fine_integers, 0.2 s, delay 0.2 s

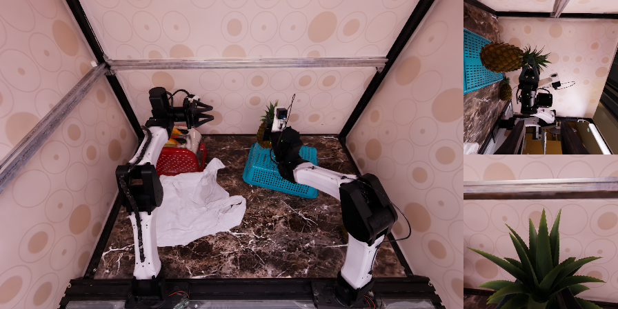R 554 -100 295, 99 9 12, 9 -100 1, 28. L 537 144 334, 5 -100 0, 2 0 100, 36. Camera -53 64 796, 64 0 -77, -1 -100 0
55425,-10025,29524,-20418,-1027,-22974,2783,53726,14437,33393,15695,519,245,3570

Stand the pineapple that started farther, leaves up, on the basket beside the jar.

55379,-10557,26118,-20457,-953,-23046,0,53726,14238,33275,15698,547,231,3596
